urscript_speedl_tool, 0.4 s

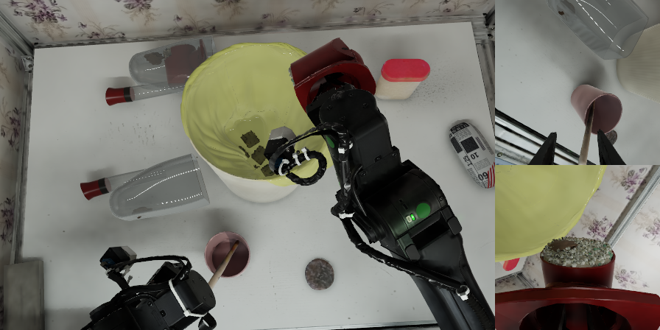R 101 607 276, -10 52 85, -51 -76 40, 19. L -156 814 15, 2 91 42, 62 -34 70, 37. Camera 1013, -3 97 26, 100 3 0

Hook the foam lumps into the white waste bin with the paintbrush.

speedl(in_tool([0.000, 0.000, 0.000, 0.00, 0.00, 0.00]), a=5) # right
rq_move(255) # right
speedl(in_tool([-0.068, -0.003, -0.056, -0.24, -0.08, 0.40]), a=5) # left
rq_move(160) # left
